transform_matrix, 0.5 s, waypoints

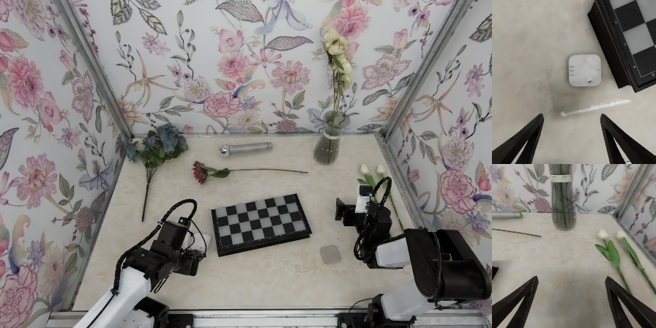R 365 -311 71, 94 -2 -35, -2 -100 1, 95. L 181 244 57, 41 -8 -91, -20 -98 0, 79. Camera -123 48 880, 63 1 -78, 0 -100 -1
right matrix: 0.354 -0.019 0.935 0.365 0.001 -1.000 -0.020 -0.311 0.935 0.008 -0.354 0.071; gripper: 0.095
left matrix: 0.887 -0.204 0.413 0.181 -0.185 -0.979 -0.084 0.244 0.422 -0.002 -0.907 0.057; gripper: 0.079

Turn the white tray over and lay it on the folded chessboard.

right matrix: 0.354 -0.018 0.935 0.365 0.001 -1.000 -0.020 -0.311 0.935 0.008 -0.354 0.071
left matrix: 0.649 -0.700 0.299 0.207 -0.636 -0.714 -0.293 0.239 0.418 0.000 -0.908 0.060
